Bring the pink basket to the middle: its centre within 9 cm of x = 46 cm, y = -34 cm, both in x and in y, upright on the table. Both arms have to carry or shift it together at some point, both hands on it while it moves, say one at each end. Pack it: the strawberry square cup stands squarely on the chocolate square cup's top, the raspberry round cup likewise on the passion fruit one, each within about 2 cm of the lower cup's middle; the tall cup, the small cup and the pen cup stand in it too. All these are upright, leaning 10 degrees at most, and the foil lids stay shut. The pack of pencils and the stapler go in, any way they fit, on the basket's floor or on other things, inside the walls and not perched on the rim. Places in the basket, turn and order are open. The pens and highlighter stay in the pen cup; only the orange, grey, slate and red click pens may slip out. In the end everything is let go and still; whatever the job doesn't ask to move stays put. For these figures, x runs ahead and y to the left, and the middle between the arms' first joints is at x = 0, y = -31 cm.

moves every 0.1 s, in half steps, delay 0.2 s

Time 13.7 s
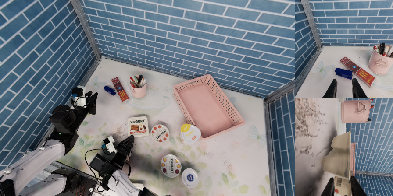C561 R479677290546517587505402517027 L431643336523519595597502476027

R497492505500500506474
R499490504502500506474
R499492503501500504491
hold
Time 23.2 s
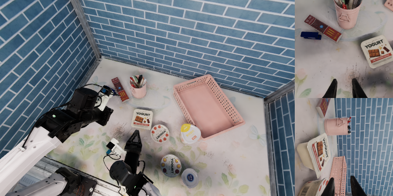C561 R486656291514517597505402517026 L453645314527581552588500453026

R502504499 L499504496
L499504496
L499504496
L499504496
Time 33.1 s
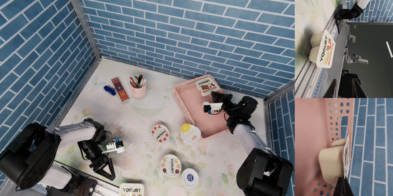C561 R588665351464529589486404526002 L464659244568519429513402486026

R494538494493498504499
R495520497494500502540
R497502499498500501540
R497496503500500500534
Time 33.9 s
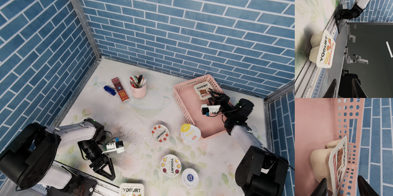C561 R587671350463530588487405527049 L464659244568519429513402486026

R497502505496500501500
R506506485491504503500
R516504467485508505500
R506492437470514510500
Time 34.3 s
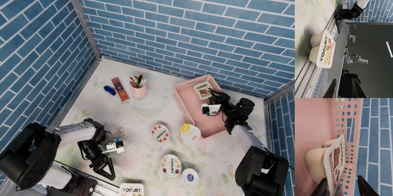C561 R587670351463529588486404526049 L464659244568519429513402486026

R494466413460520511500
R477424392452526514500
R462404380446530516500
R448410368439532520500
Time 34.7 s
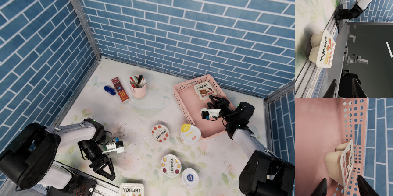C561 R585670341464539585491408539049 L464659244568519429513402486026

R436432359434532524500
R428464347429532528510
R429488336425534529510
R426510329426534531518
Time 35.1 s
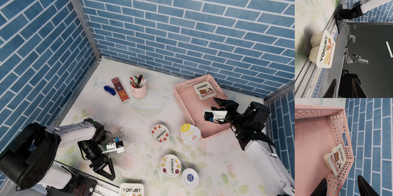C561 R577649325470551581503416554051 L464659244568519429513402486026

R425518325427534533514
R424530323429534534520
R425534325431534533513
R426544327434534535515
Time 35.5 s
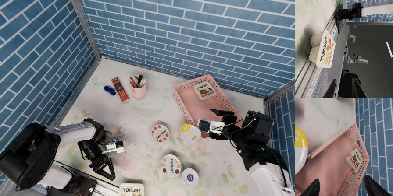C561 R564643303470566569521435573075 L464659244568519429513402486026

R424548329436534536509
R428560334439532537505
R430568340441532537500
R435576349444528533500
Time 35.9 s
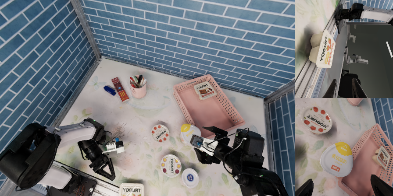C561 R551647280465576555540459582092 L464659244568519429513402486026

R438576356447524532500
R450566380456518525500
R460554399463514521500
R477532432473510513500
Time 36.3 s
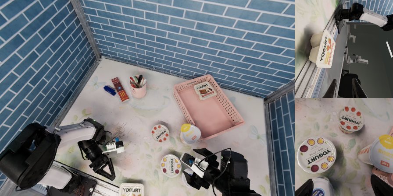C561 R541657260458580542553484583092 L464659244568519429513402486026

R489518455480506509500
R494508470485504505500
R497508472486502503500
R497508473487502500500
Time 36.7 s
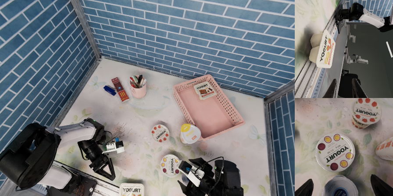C561 R537662253454581537557495582092 L464659244568519429513402486026

R497510473487500500500
R498508475489500499500
R500508481491500499500
R502506487
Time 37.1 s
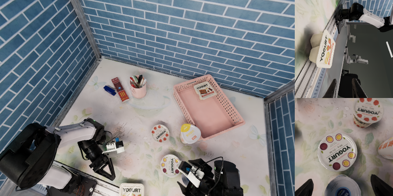C561 R537662251454581535558497582092 L464659244568519429513402486026

R502504493
R501502497
hold
hold
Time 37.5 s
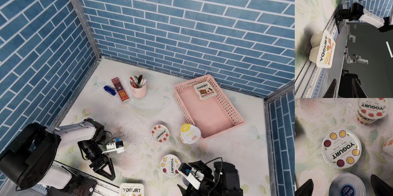C561 R537663249454582532558500582092 L464659244568519429513402486026

hold
R490520522506502500500
R480538542511506501500
R473556545509506501500
R473558547509506501500
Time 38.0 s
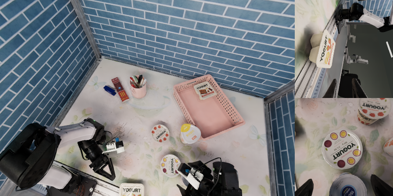C561 R536664249453582532557501582092 L464659244568519429513402486026

R473544547509506501500
R473536545508506499500
R472520543508504499500
R471512539508502499500
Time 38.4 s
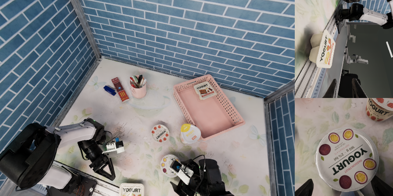C561 R531675251453583529557503582092 L464659244568519429513402486026

R480502530506502500500
R489498525507502502500
R497492522507504502500
R498492520506502500500
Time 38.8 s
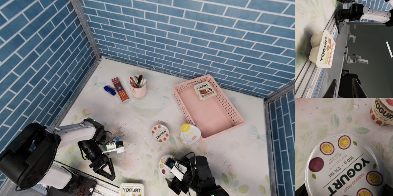C561 R527679254453583529556502583092 L464659244568519429513402486026

R499494517506502500500
R499494517
R501494515
R499496511
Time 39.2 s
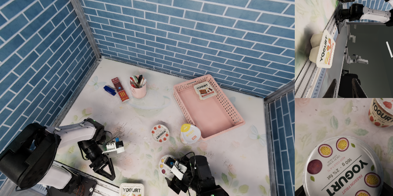C561 R526678255453583531557502582092 L464659244568519429513402486026

R501494508502502499460
R501492508502502499460
R500492506502502499460
R499492504502500499460
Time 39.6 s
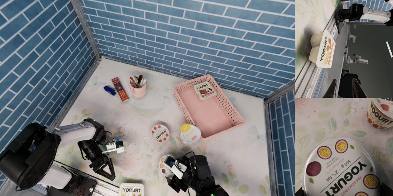C561 R526678256453583532557501582086 L464659244568519429513402486026

R499494504503500501460
R499494503503500501460
R499494503
R499494503
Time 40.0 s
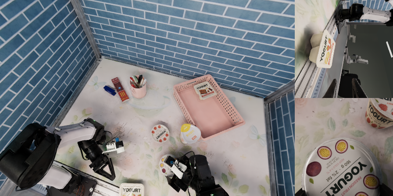C561 R526678256454583532558501581085 L464659244568519429513402486026

R499494503
R499494503
R499494503
R499494503
R499494503
R499494503
R499496503
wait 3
